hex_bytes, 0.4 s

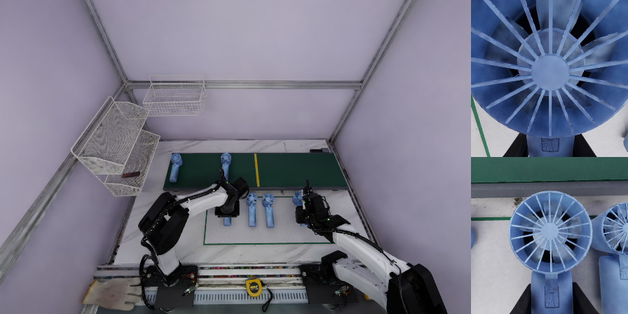R 308 834 365, -1 80 59, 100 0 1, 34. L -29 845 354, -2 100 10, 100 2 1, 34. Camera 894, 1 78 63, 100 -1 0

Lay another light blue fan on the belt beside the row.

9B16257DA78E7E1820C559936A36CC80E7FD7F1C5B
